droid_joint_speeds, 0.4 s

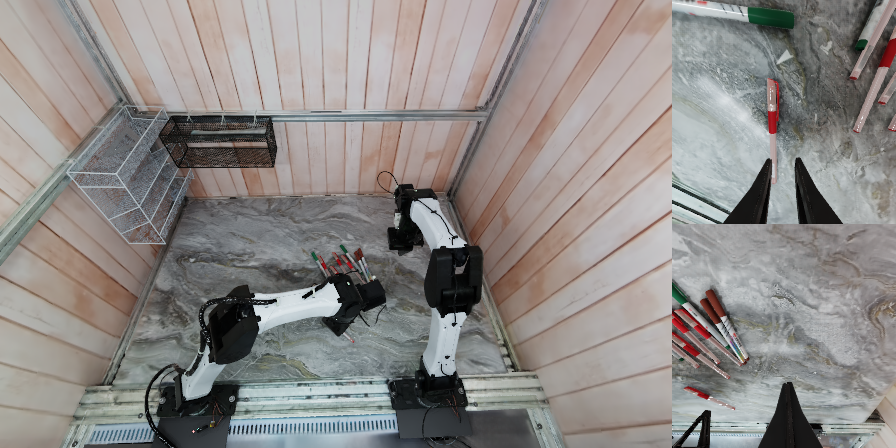R joints 4 115 102 -77 0 5, 381 -277 116, -1 1 -100, -2 -100 -1, 0. L joints -68 125 103 -67 -12 -116, 190 -75 52, 19 7 -98, 73 -68 10, 25. Camera -122 -56 889, 63 -2 -78, -3 -100 0

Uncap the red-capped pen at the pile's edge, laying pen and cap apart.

[0.00, 0.00, 0.00, 0.00, 0.00, 0.00, 1.00, -0.01, 0.00, 0.00, -0.01, -0.01, -0.01, 0.75]
